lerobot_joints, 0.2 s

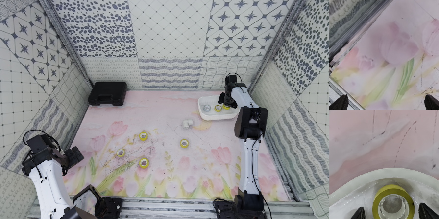R joints -5 147 133 -52 11 19, 588 -374 35, 37 -21 -91, -43 -90 3, 58. L joints 43 49 41 -58 0 1, 146 443 132, 30 28 -91, 69 -73 0, 93. Camera -91 -11 805, 63 4 -77, 3 -100 -3
{"right_j1.pos": -5.3, "right_j2.pos": 147.3, "right_j3.pos": 133.0, "right_j4.pos": -51.9, "right_j5.pos": 10.5, "right_j6.pos": 19.2, "right_grip.pos": 63, "left_j1.pos": 43.1, "left_j2.pos": 48.6, "left_j3.pos": 41.4, "left_j4.pos": -57.8, "left_j5.pos": 0.0, "left_j6.pos": 0.5, "left_grip.pos": 100}

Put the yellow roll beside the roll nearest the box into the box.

{"right_j1.pos": -4.8, "right_j2.pos": 147.4, "right_j3.pos": 140.5, "right_j4.pos": -59.8, "right_j5.pos": 8.8, "right_j6.pos": 18.9, "right_grip.pos": 62, "left_j1.pos": 43.1, "left_j2.pos": 48.6, "left_j3.pos": 41.4, "left_j4.pos": -57.8, "left_j5.pos": 0.0, "left_j6.pos": 0.5, "left_grip.pos": 100}
